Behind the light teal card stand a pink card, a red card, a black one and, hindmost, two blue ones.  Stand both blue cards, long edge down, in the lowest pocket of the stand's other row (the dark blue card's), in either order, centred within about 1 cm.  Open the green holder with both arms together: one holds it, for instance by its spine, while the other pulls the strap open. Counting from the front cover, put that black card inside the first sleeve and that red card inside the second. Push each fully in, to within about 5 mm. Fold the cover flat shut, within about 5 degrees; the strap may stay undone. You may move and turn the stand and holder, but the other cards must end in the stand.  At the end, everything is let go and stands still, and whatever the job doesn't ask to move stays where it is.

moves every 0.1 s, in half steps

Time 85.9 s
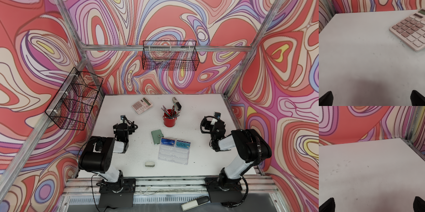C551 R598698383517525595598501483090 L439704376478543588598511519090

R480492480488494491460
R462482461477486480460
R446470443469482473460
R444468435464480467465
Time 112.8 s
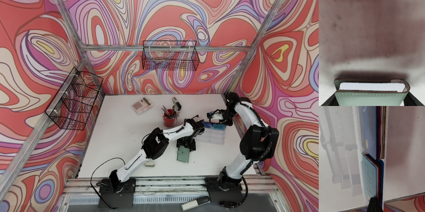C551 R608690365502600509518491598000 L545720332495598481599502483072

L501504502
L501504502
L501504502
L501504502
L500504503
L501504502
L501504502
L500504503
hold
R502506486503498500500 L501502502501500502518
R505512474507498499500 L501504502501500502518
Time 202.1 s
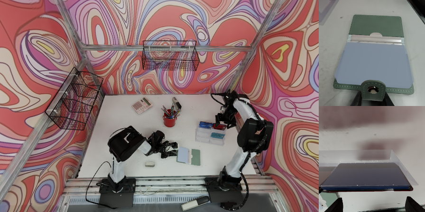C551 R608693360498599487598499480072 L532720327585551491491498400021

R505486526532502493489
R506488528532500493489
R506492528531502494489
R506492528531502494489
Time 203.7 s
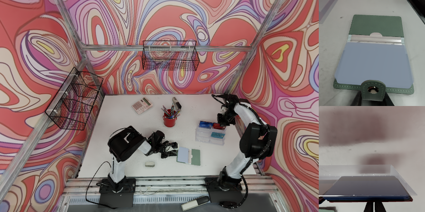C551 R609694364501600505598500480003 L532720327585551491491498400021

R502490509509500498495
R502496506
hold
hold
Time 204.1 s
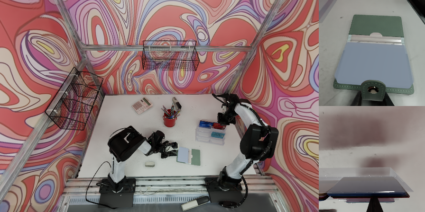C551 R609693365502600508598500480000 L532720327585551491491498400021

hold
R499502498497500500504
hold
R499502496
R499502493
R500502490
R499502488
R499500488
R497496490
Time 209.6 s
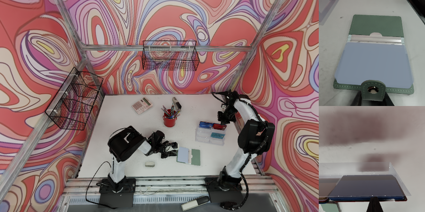C551 R609692365500600498598500480000 L532720327585551491491498400021

R493504468493500501500
R493504465491500502500
R492504461488500501500
R490506457488500501500
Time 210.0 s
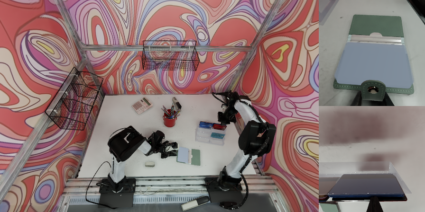C551 R609692364500600499598500480000 L532720327585551491491498400021

R491506459488500501500
R492506461488500501500
R493508468488500501500
R492508471488500501500
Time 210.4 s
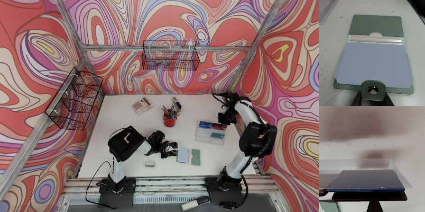C551 R609692363500600499598500480000 L532720327585551491491498400021

R494508472488500501500
R494506472488500501500
R494498472488500501500
R494486469488500501500
R494486469486500501540
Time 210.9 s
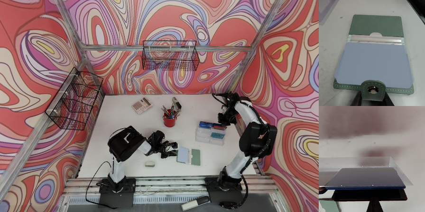C551 R609692361499600496598500480007 L532720327585551491491498400021

R493486475484500502540
R496486488488500501540
R498484497491498502540
R498484497491498502540
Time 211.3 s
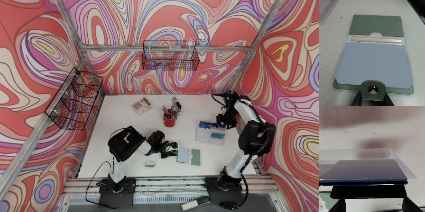C551 R608692359498599489598500480073 L532720327585551491491498400021

R498484497491498502524
R498484497491498502508
R498482497491498502500
R498482497493498501500
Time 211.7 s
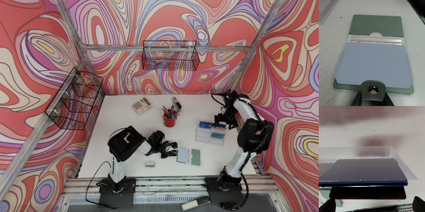C551 R608692359497599484598499480089 L532720327585551491491498400021

R498482497
R498482497
R498484497
R498482497
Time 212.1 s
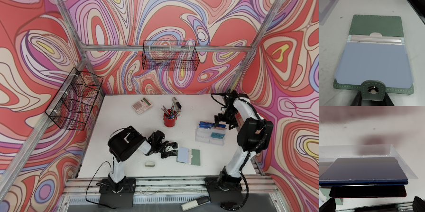C551 R608692358497598482598499480089 L532720327585551491491498400021

R497484500
R500486503
R501492504
R501496502
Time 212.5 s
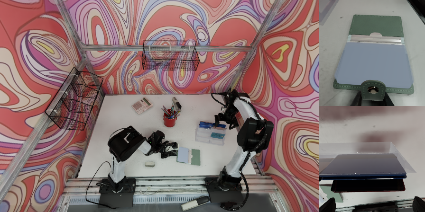C551 R608691358497598482598499480089 L532720327585551491491498400021

R502496503
R502496503
R501496504
R500496503
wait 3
R500500503510500500494
R500500503516500498494
R501500502523500497489
R501498502526500495489
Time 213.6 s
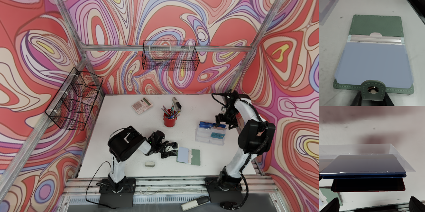C551 R608691358498599486598500480080 L532720327585551491491498400021

R501500507531500494489
R501504512531500494489
R503504513531500494489
R502504516531500494489
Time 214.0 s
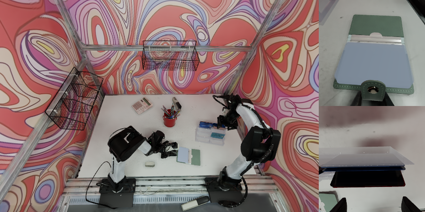C551 R608691356500600499598500479061 L532720327585551491491498400021

R502504519532500493489
R503502520532500493489
R503502520525500493489
R502500522519500495489
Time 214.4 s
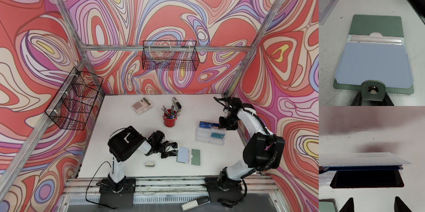C551 R608691357502599510598500479045 L532720327585551491491498400021

R502504519512500496489
R500508513509500498489
R499510508506500498489
R499512508506500498489
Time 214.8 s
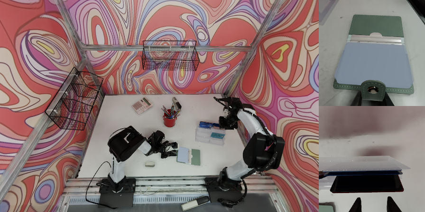C551 R608692358503599512598500479028 L532720327585551491491498400021

R499512508506500498489
R499514508506500498489
R499510508506500498489
R499508508506500498490
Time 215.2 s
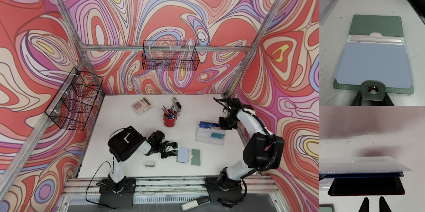C551 R608693358503599512598500479011 L532720327585551491491498400021

R499504511500500500492
R499504511496500501495
R498504514491500502496
R499504516487500503500
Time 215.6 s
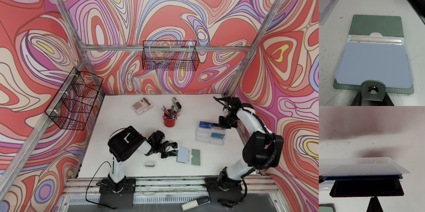C551 R609692359503599511598500479000 L532720327585551491491498400021

R500508513490500503500
R499508508491500502500
R498508507494500502504
R500506510
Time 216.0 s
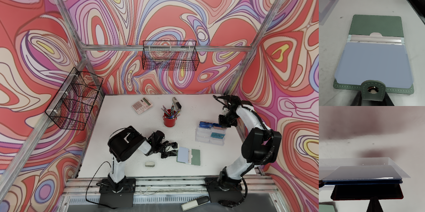C551 R609692360502600506598499479000 L532720327585551491491498400021

R500508513
R500508513
R501508514
R501508514
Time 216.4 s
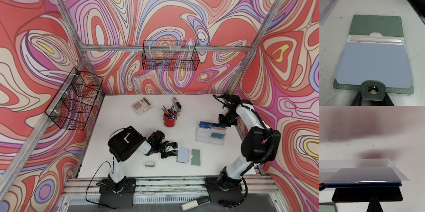C551 R609692361502600506598499479000 L532720327585551491491498400021

R501510514
R501510512
R501510512
R503510513
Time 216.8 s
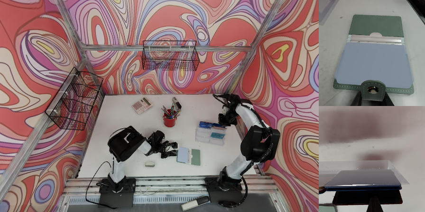C551 R609692362502600506598499479000 L532720327585551491491498400021

R501508512
R500508510
R501510507
R501510507
R501510507
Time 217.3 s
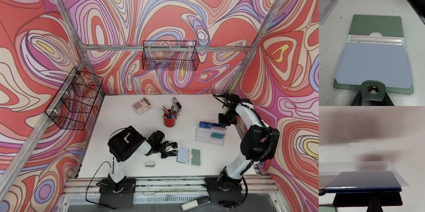C551 R609692363502600505598499479000 L532720327585551491491498400021

R501508507
R501504507
R501500507
R501498507
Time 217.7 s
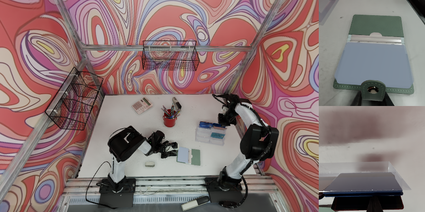C551 R609693363502600504598499479000 L532720327585551491491498400021

R501500504
hold
hold
hold
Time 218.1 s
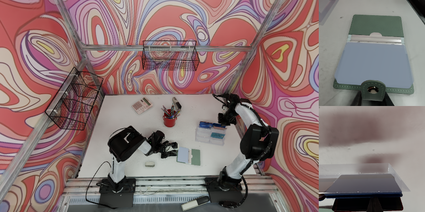C551 R609693364502600506598499479000 L532720327585551491491498400021

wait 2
R498496494
R497488490
R494490476
R491490462
R489492450
R487490447
R489494460
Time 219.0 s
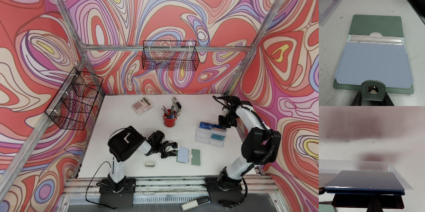C551 R609693359502600505598499479000 L532720327585551491491498400021

R492500473
R494508482
R494512482
R494512482
